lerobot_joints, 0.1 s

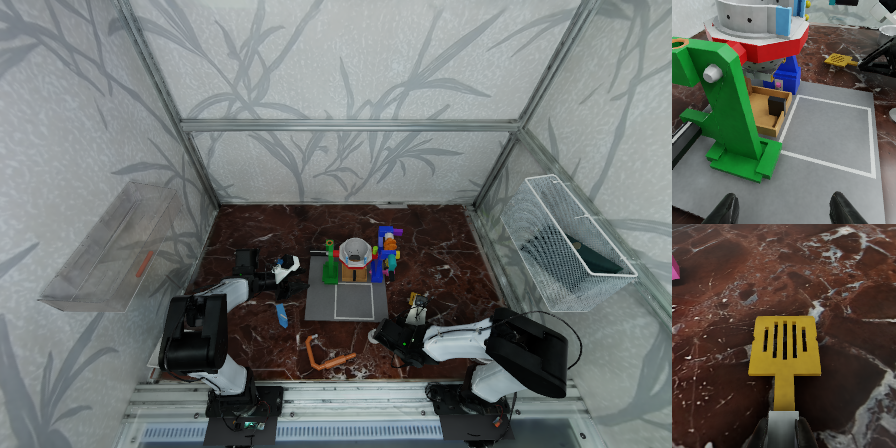R joints 59 88 26 -15 54 72, 224 -193 24, 75 -32 -58, -37 -93 4, 15. L joints 2 92 41 -4 66 52, 315 159 115, 26 -91 -34, -96 -27 0, 51. Camera -111 61 894, 64 -1 -77, -1 -100 0
{"right_j1.pos": 58.6, "right_j2.pos": 87.8, "right_j3.pos": 25.8, "right_j4.pos": -15.1, "right_j5.pos": 54.0, "right_j6.pos": 72.3, "right_grip.pos": 17, "left_j1.pos": 2.4, "left_j2.pos": 92.0, "left_j3.pos": 41.3, "left_j4.pos": -3.7, "left_j5.pos": 66.1, "left_j6.pos": 52.2, "left_grip.pos": 54}

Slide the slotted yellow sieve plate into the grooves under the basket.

{"right_j1.pos": 60.1, "right_j2.pos": 83.8, "right_j3.pos": 31.7, "right_j4.pos": -24.0, "right_j5.pos": 55.7, "right_j6.pos": 70.8, "right_grip.pos": 0, "left_j1.pos": 2.4, "left_j2.pos": 92.0, "left_j3.pos": 41.3, "left_j4.pos": -3.7, "left_j5.pos": 66.1, "left_j6.pos": 52.2, "left_grip.pos": 54}
